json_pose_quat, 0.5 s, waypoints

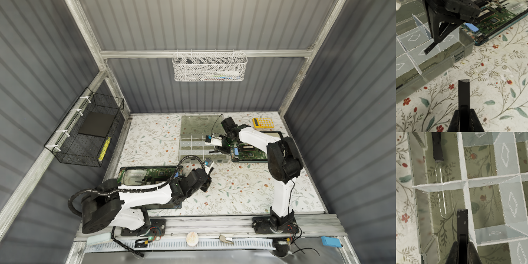R 376 -59 75, 11 48 -87, 99 -12 5, 10. L 213 0 118, 64 -51 -57, -63 -78 0, 10. Camera -133 43 876, 63 0 -78, -1 -100 -1
{"right": {"position": [0.376, -0.059, 0.075], "rotation": [0.147, -0.721, -0.645, -0.206], "gripper": 0.010}, "left": {"position": [0.213, 0.000, 0.118], "rotation": [0.152, 0.836, -0.296, 0.436], "gripper": 0.010}}

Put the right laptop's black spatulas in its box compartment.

{"right": {"position": [0.359, -0.070, 0.047], "rotation": [0.147, -0.730, -0.650, -0.155], "gripper": 0.000}, "left": {"position": [0.212, -0.001, 0.119], "rotation": [0.153, 0.836, -0.297, 0.436], "gripper": 0.000}}
